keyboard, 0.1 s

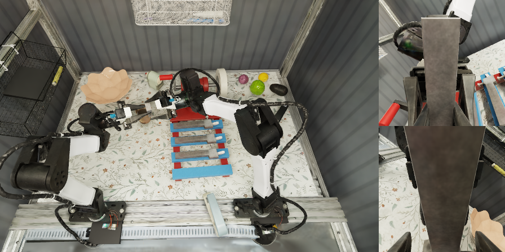R -150 649 496, -96 17 -22, -28 -53 80, 62. L -160 618 472, 96 -7 26, 26 56 -79, 24. Camera 863, -1 84 54, 100 1 0

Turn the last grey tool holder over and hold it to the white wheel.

R> x40 L> x24
